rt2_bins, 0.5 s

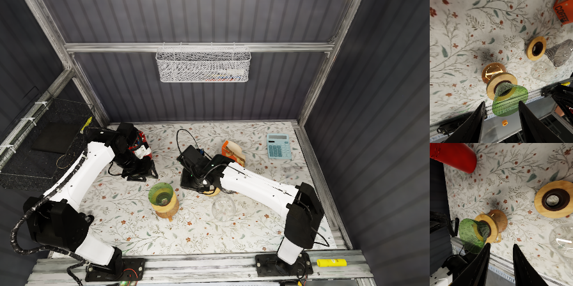R 247 36 188, 29 41 -86, -1 -90 -43, 35. L 276 187 193, 0 -35 -94, 0 -94 35, 51. Camera -127 -57 884, 63 -1 -77, -3 -100 -1

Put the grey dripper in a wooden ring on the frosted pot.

0 145 74 116 131 140 134 157 158 86 102 149 128 130 115
